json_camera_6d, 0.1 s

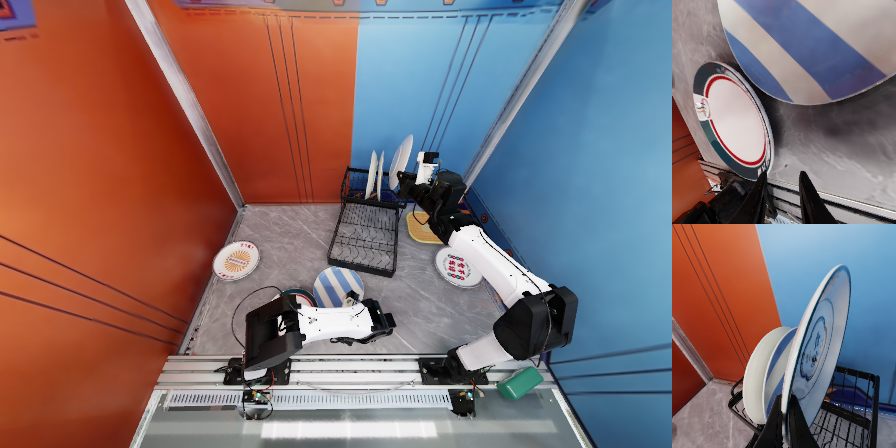R 216 -163 668, -37 -68 63, 91 -13 39, 6. L -24 335 668, -50 33 80, 76 61 22, 28. Camera 795, 0 -65 -76
{"right": {"position": [0.216, -0.163, 0.668], "rotation": [0.190, -0.718, -0.670, 0.911, -0.127, 0.394], "gripper": 0.006}, "left": {"position": [-0.024, 0.335, 0.668], "rotation": [0.415, -0.722, 0.553, 0.763, 0.608, 0.221], "gripper": 0.028}}

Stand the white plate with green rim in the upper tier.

{"right": {"position": [0.211, -0.176, 0.650], "rotation": [0.179, -0.659, -0.731, 0.896, -0.198, 0.398], "gripper": 0.000}, "left": {"position": [-0.044, 0.339, 0.663], "rotation": [0.417, -0.687, 0.595, 0.694, 0.663, 0.279], "gripper": 0.028}}
